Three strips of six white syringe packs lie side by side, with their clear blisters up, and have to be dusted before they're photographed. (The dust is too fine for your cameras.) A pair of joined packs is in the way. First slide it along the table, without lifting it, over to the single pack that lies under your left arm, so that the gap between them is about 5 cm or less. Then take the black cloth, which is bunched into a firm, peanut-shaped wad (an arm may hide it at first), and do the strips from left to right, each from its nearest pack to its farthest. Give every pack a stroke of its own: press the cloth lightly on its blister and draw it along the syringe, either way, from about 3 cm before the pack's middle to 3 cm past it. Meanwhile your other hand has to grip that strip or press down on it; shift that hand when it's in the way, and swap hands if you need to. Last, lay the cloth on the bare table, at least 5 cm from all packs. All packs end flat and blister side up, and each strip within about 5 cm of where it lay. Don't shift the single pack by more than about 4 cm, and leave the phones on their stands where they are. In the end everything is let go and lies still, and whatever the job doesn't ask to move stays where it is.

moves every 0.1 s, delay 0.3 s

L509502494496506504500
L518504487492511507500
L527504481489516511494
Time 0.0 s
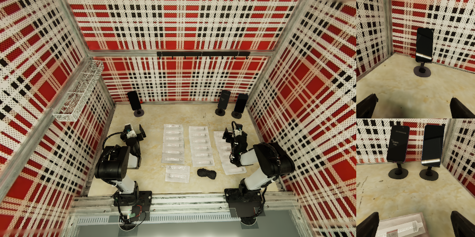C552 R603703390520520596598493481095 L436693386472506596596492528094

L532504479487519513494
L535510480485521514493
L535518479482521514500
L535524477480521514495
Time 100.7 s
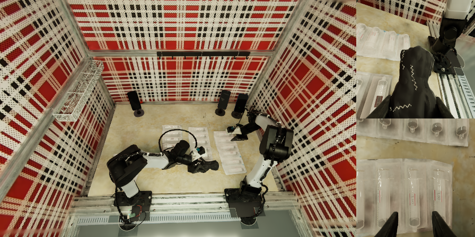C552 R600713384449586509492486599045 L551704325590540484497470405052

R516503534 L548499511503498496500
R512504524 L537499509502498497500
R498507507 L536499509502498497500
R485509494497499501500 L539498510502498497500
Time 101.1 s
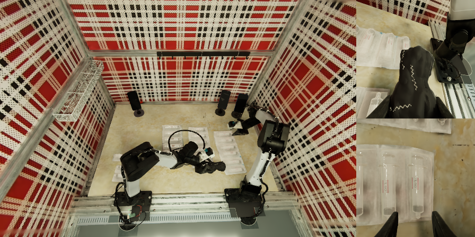C552 R605714395450586510492484598045 L562706326590540485497471404052

R478511493 L549498510502498497500
R481509494 L537498508
R483508499 L535499507
R486508502 L536501508
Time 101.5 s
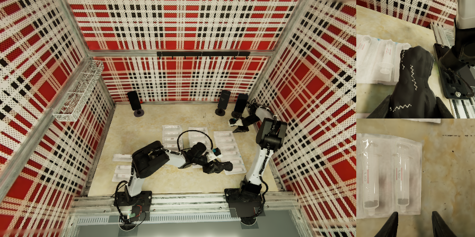C552 R605717396449586507492487599045 L574708327591539486497472404052

R487510501 L546503509
R488506501 L533505506
R491506502 L532506506
R493506503 L534507508
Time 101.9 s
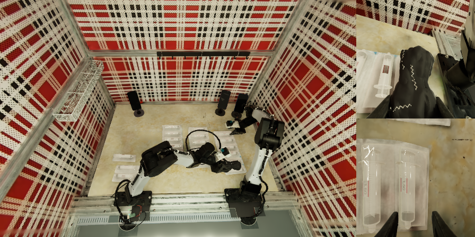C552 R601721395449586506491488599045 L586708329592537487496474404052

R494508502 L542505510
R494507501 L532506507
R493506501 L525507505499499503500
R493506500 L522508505499499503500
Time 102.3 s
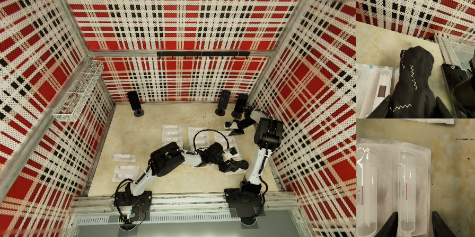C552 R600724396449586507492487599045 L597709330592536487496474403052

R493506499 L523507506
R493507498 L520507505
R493506498 L516507504
R493506498 L513505503
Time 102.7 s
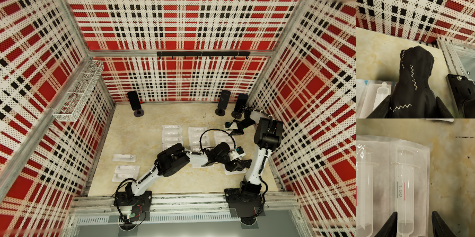C552 R601724396449586508492486599045 L605710331592537487497474403052

R493506498 L512505503
R493506498 L512504504
R493507498 L512504504
R493507498 L512504504
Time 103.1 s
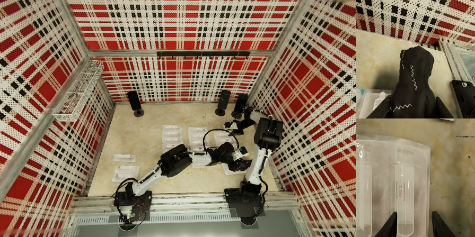C552 R601725396450586508492486599045 L608711331592538487497474404052

R494505498 L509503503
R495504499 L506503502
R496504499 L504502502
R496504498 L504502502
